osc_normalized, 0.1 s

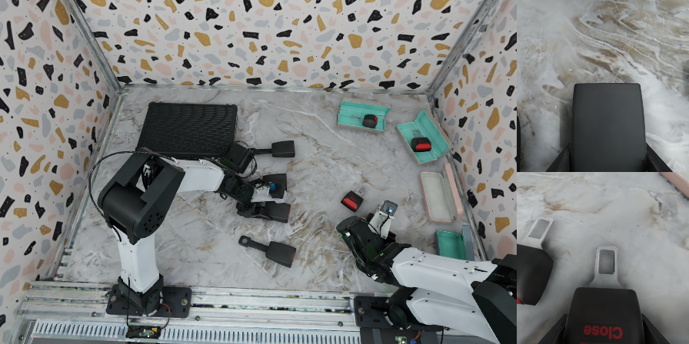R 222 -277 13, 71 -35 -61, -44 -90 0, 51. L 255 10 16, -15 -73 -67, -98 18 3, 48. Camera -94 32 823, 51 2 -86, 5 -100 0

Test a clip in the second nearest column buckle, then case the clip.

[0.003, 0.000, 0.017, -0.001, -0.004, -0.002, 0.77, 0.000, 0.000, 0.000, -0.001, 0.002, 0.004, 0.88]
